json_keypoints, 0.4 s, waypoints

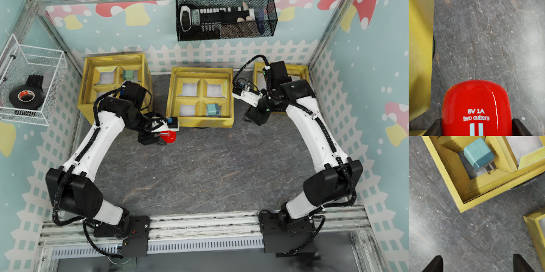R 342 -167 248, 30 36 -88, 86 -51 9, 57. L 284 141 199, 6 -49 -87, -99 4 -10, 55. Camera -121 2 979, 45 -1 -89, -2 -100 0
{"right": {"points": [306.1, -210.2, 353.5, 309.5, -147.4, 244.4, 375.2, -186.2, 251.0]}, "left": {"points": [276.1, 200.0, 303.5, 246.1, 142.2, 195.8, 321.1, 139.1, 203.0]}}

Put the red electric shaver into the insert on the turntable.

{"right": {"points": [280.1, -244.5, 347.8, 294.0, -184.7, 237.9, 348.9, -236.7, 242.7]}, "left": {"points": [315.6, 175.9, 343.7, 298.8, 115.9, 236.2, 362.3, 114.5, 246.3]}}
